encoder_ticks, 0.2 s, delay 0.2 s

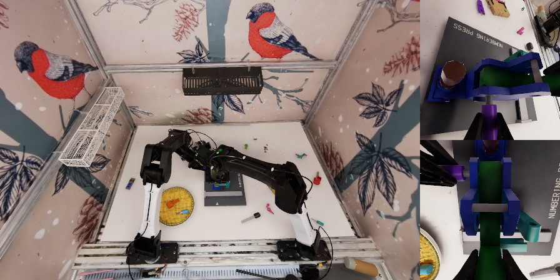R joints 54 122 107 -69 7 54, 273 35 108, 14 1 -99, -1 -100 -1, 24. L joints -13 137 106 -77 54 73, 363 86 73, -35 -75 -56, -86 1 52, 16. Camera -119 63 883, 64 0 -77, -2 -100 -1
2664,3439,3266,1265,2127,2663,24,1904,3605,3254,1176,2664,2881,16

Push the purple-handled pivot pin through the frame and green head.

2664,3439,3266,1265,2127,2663,21,1882,3607,3264,1193,2663,2851,12
